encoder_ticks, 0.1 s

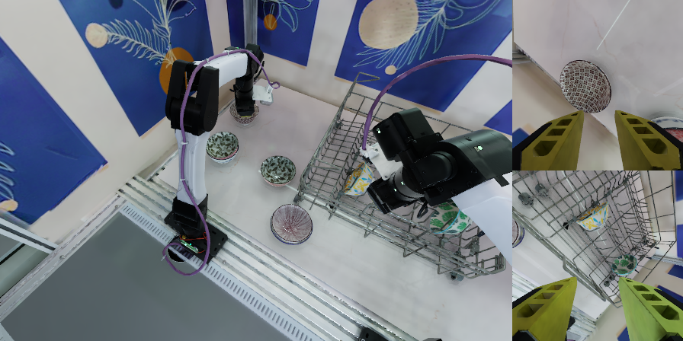R joints 51 89 96 -81 25 -10, 254 -108 262, 49 -7 -87, 73 -52 45, 53. L joints 12 115 96 -54 -8 64, 441 420 119, 26 21 -94, -73 -60 -33, 38. Camera -129 6 708, 49 31 -82, 54 -84 0
2632,3055,3137,1130,2335,1937,53,2179,3351,3146,1430,1956,2780,38

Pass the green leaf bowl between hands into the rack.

2714,3069,3160,1185,2352,1895,52,2179,3351,3146,1430,1956,2780,38
